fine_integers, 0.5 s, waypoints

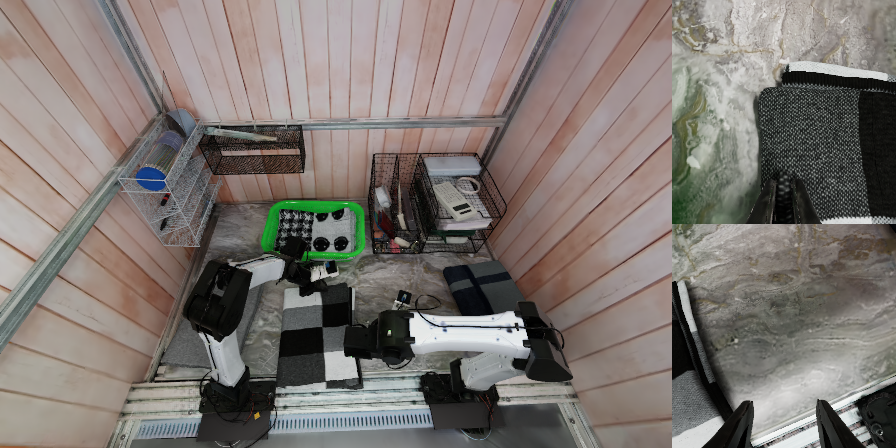R 116 -123 134, 45 -21 -87, -41 -91 1, 43. L 309 66 30, 2 -64 -77, -100 -8 4, 9. Camera -128 28 887, 64 -1 -77, -3 -100 -1
11581,-12338,13402,28623,-6004,7574,4295,30918,6620,2996,18997,-17347,6470,888

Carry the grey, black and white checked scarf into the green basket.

11469,-12737,12389,28634,-6065,7497,4286,29713,7126,6481,22599,-13143,8746,0
